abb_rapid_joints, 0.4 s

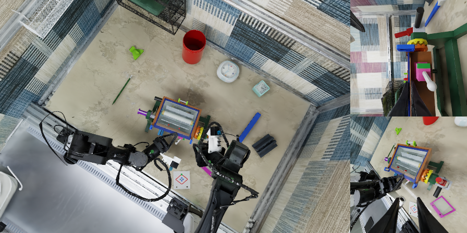R joints 6 76 75 -67 -38 -17, 267 -173 239, 21 65 -73, 56 -69 -45, 36. L joints -72 118 40 79 -50 92, 260 -66 132, 93 -36 0, 0 1 -100, 5. Camera 163 -126 1189, 16 9 -98, 53 -85 0
T_ROB_R: MoveAbsJ [5.8,75.9,74.6,-67.4,-38.5,-17.5], vmax, fine, tool0;
T_ROB_R: g_MoveTo 36.0;
T_ROB_L: MoveAbsJ [-71.7,117.6,39.5,79.3,-50.3,91.6], vmax, fine, tool0;
T_ROB_L: g_MoveTo 5.1;

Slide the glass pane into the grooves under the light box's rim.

T_ROB_L: MoveAbsJ [-72.9,117.2,38.9,79.5,-51.5,91.5], vmax, fine, tool0;
T_ROB_L: g_MoveTo 18.3;
